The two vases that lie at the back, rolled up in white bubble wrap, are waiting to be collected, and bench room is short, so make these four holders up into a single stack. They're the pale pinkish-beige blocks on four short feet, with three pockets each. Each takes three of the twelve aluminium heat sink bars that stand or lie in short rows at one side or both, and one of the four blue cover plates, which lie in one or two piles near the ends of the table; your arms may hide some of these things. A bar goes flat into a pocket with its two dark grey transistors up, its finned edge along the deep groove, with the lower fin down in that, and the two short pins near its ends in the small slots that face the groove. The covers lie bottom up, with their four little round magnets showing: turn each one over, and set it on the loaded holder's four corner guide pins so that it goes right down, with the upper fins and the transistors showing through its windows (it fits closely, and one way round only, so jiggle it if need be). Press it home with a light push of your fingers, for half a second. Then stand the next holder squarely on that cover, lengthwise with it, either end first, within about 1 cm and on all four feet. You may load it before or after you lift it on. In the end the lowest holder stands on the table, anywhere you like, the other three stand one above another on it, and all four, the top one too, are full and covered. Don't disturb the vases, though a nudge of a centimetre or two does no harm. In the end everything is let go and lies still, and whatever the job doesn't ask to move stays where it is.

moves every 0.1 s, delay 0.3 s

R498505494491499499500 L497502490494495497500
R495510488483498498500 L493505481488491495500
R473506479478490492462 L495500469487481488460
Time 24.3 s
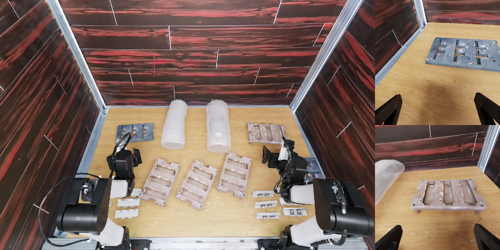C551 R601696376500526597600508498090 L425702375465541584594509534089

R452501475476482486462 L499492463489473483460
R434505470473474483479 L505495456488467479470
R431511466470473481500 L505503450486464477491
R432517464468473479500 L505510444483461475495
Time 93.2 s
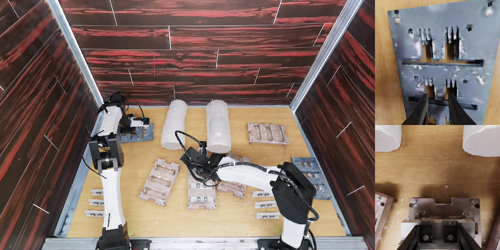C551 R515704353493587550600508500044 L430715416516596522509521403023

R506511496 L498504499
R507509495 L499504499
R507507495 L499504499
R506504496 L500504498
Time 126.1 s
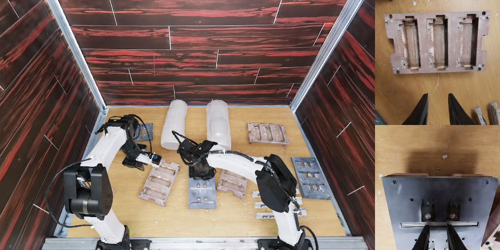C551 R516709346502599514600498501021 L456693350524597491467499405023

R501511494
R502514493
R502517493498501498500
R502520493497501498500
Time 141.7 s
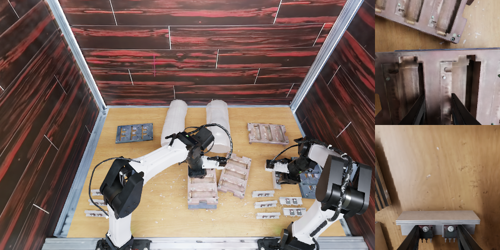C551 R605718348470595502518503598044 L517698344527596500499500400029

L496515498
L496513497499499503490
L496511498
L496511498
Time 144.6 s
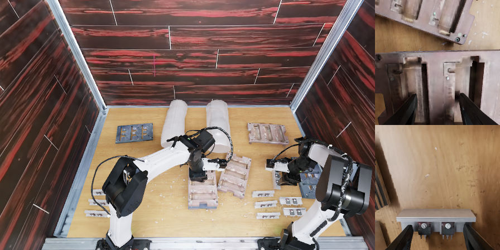C551 R606717349470596503518503598062 L518702345526596501500501400050

R504468503501551500500 L498483496498500501500
R504480501501559500500 L494473496498497501500
R505490499500562501500 L492461498499493500500
R506497499500564501500 L468465496500483499511
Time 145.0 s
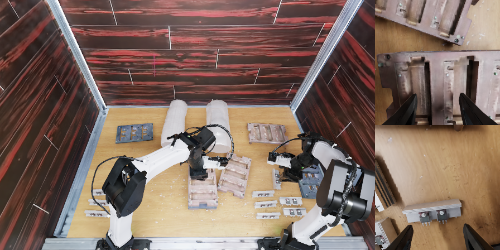C551 R606708350472596509537502593062 L518699345526597500500501400050

R507498502502564500500 L444472493501474498511
R508498503503564499500 L420484488501468498507
R509498503505565498500 L415491489503466498500
R510499503505565498500 L419500489503466498500
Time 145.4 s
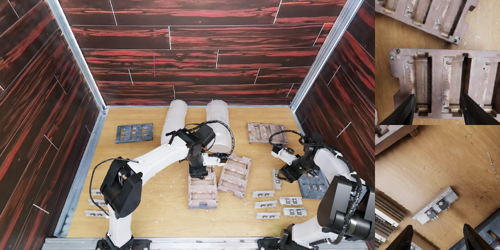C551 R606705348482596519581504559062 L515693344526597501508499400058

R510501502505565498500 L422505489502468499500
R511500502506565497500 L423506490502468499500
R511501500506565497500 L424506491503469499500
R510500499506565496500 L424506490504470498500
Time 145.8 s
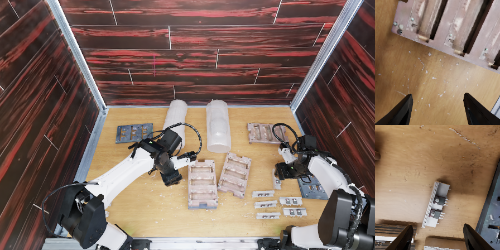C551 R606705347497597524600501505062 L486693339524596510542499409062

R510500498506565496500 L424507490504471498500
R509501497505565496500 L424507491504472499500
R510500497505565496500 L426507492504473499500
R509498499505564495500 L426507493504474499500
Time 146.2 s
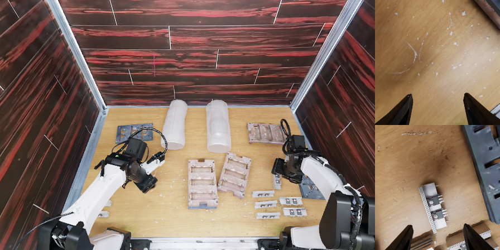C551 R606706346514597521587499450062 L458696336519596520573500431062

R509497498505564495500 L425507493505473499500
R508499501505561495500 L427508494506474499500
R507500502505558495500 L429510495505475499500
R507507502504547495500 L447515497504482499500
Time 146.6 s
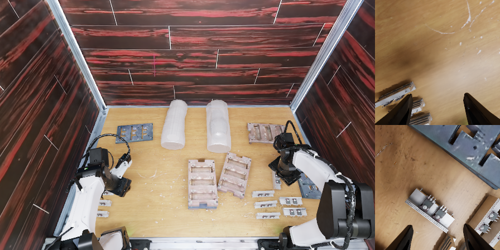C551 R605707346525596509545497411062 L430700332509596528594501465062

R506512502503536495500 L462518498503488499500
R507513498501522495500 L484518500502495499500
R507511497500511496500 L498517500501500498500
R507505498501505496500 L502509501
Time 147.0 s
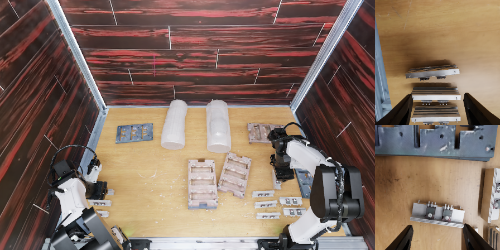C551 R605709348528596497496498400062 L407705328500595531600501497062

R507503499501503496500 L502502502
R507503499501502496500 L501498503
R507503498500502496500 L502498502
R507503498500502496500 L502498501
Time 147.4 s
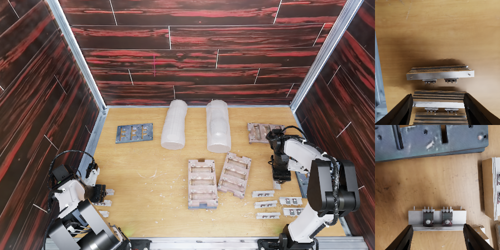C551 R605712347528596493484498401062 L405711327500595530600500500062

R507503498500502496500 L503498501
R506503498500501496500 L502498501
R504502498 L502499500
R503501499
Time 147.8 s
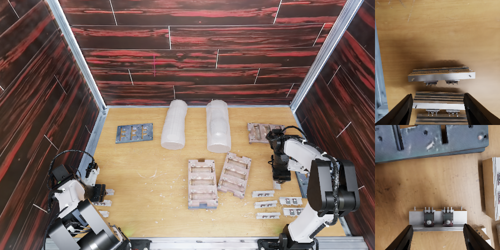C551 R605712348529595493483498401062 L405711328500595531600500499062

hold
hold
hold
hold
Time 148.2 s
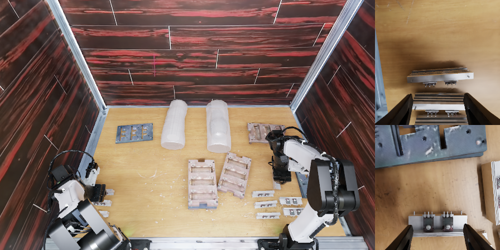C551 R607712347532595493482499402062 L406711328501595532600499498062

hold
hold
hold
R497505499 L500505502500497500500
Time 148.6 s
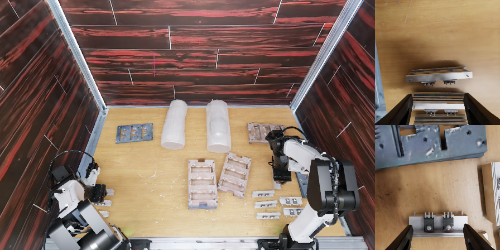C551 R607713347532594493482499402062 L406711328502595531600499498062

R495510500 L501511503500495500500
R496513500 L501517503500496500500
R496514502 L500521502500497501500
R497512503 L499516505
R497511504 L497508509
R497507504 L496502516
R498503504 L496501520
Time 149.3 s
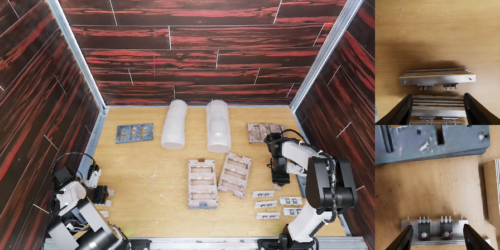C551 R606717346532594491482497402062 L407715328502595531600497501062

R498502504 L494499524500498502500
R498502504 L492496526501497503500
R498502504 L491495520501497503500
R498501504 L492494516501497503500
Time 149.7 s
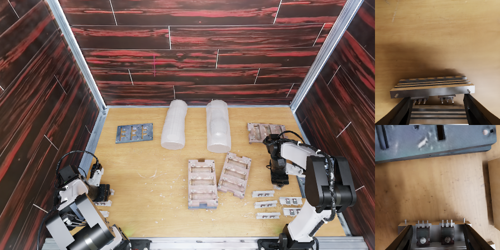C551 R606718346533594492482498402062 L408717331503595531600497500062

R498502503 L493493513500497503500
R498502503 L494493513500498503500
R498501502 L496493511
R498501502 L496496507
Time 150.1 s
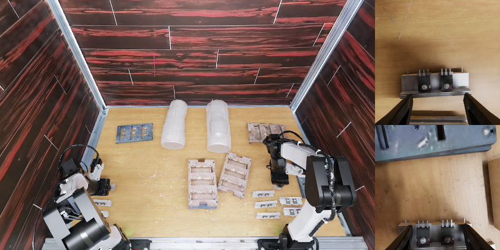C551 R606718346533594492482498402062 L407715336502595532600497501062

R498501502 L497500506
R498501502 L497504507500498502500
R498501502 L497505508
R498501502 L496503508501498502500
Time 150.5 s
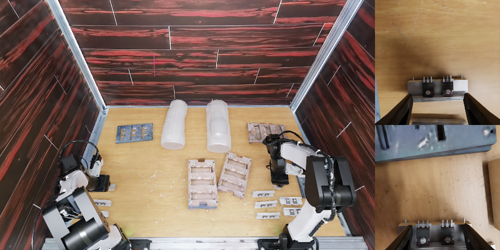C551 R606718346533594492482498402062 L406713339501594533600498501062

R498501502 L496503506
R498501502 L497502504
R498501502 L497502504
R498501502 L497502503
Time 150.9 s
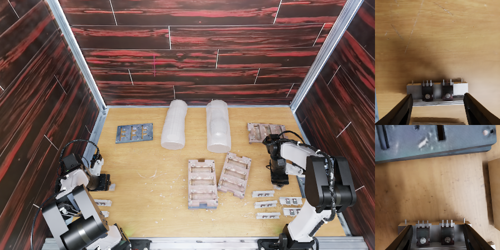C551 R606718346533594492482498402062 L406714340501594533600498502062

R498501502 L497502503
R498501502 L498501501
R498501502
R498501502
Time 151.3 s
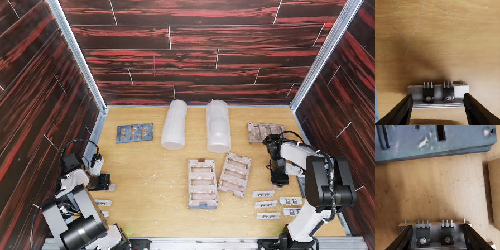C551 R606718346533594492482498402062 L406714341501594533600499502062

R498501502
R498501502
R498501502
R498501502501500502460
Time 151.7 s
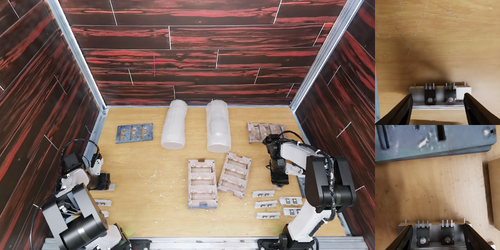C551 R606718346533594492482498402062 L405714341499594533600500503062

R498501502501500502460
R497501498499500502460
R498501498499500502460
R498501498499500502460
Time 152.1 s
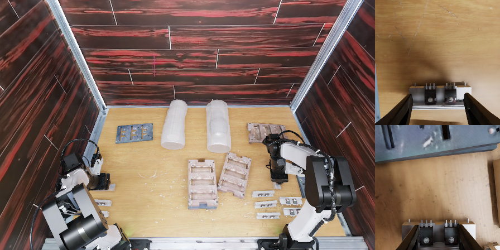C551 R606719347533594494482500402045 L405714341499594533600500503062

R498501499499500502460
R499487492496500501490
R499472485492500501490
R493452486494495500490
R488435489498491498490
R469431491504479496490
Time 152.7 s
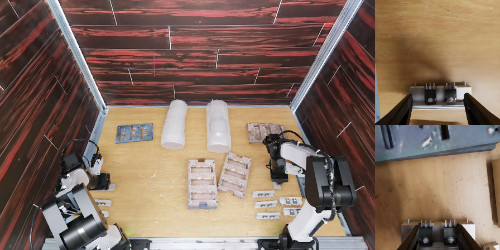C551 R606718347532594493482499402044 L405714341499594533600500503062

R453435488506470495490
R441449481505462494490
R440459478505460492490
R442463480507460491490
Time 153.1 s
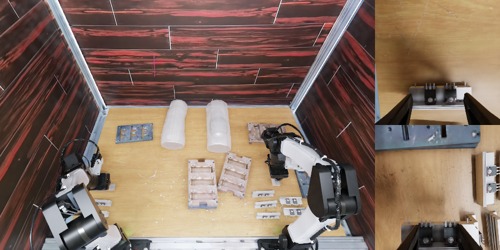C551 R597705346530595498495499400044 L405714341499594533600500503062

R442464482508459491490
R442463485510459492490
R439461489512459493490
R436462490513458494490
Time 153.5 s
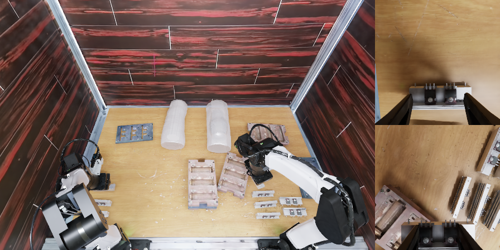C551 R573696339528595515540503408044 L405714341499594533600500503062

R434465491513457495490
R433472492512457494490
R430476493513456495490
R430478494513459497490
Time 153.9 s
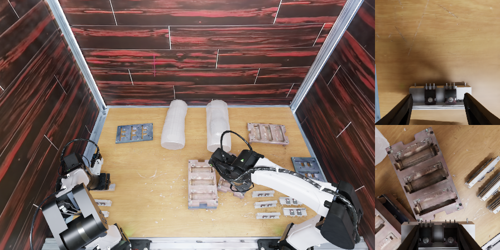C551 R548689332518593533577507437044 L405714341499594533600500503062

R430479495514462500490
R447486499513473501490
R463493502511482502490
R482498506510491502490
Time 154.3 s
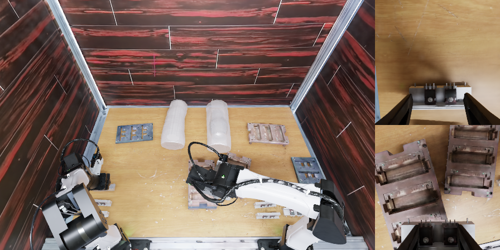C551 R526688326504591542598506479044 L406714341499594533600500503062

R494501508509497501490
R501502507508499500490
R503500507507500499490
R501494508507500500490
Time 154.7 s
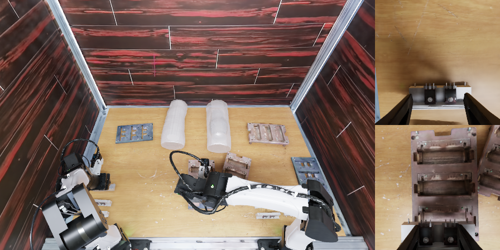C551 R515690323494589544600507499044 L406714341499594533600500503062

R500491508507500501490
R500489508507500501490
R501489508507500501490
R501488508507500501490
